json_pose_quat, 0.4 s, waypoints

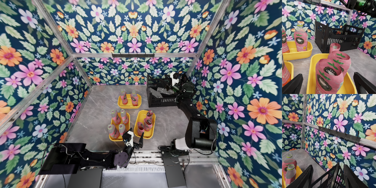R 426 -271 370, 76 63 17, 60 -78 17, 53. L 122 -38 178, 87 -49 -4, -48 -86 14, 84. Camera -56 -50 803, 63 -7 -78, -11 -99 0
{"right": {"position": [0.426, -0.271, 0.370], "rotation": [0.193, -0.586, -0.271, -0.739], "gripper": 0.053}, "left": {"position": [0.122, -0.038, 0.178], "rotation": [0.225, 0.709, -0.133, 0.655], "gripper": 0.084}}

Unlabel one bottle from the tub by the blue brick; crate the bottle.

{"right": {"position": [0.330, -0.166, 0.285], "rotation": [0.138, -0.716, -0.170, -0.663]}, "left": {"position": [0.114, -0.051, 0.282], "rotation": [0.331, 0.729, -0.269, 0.535], "gripper": 0.086}}
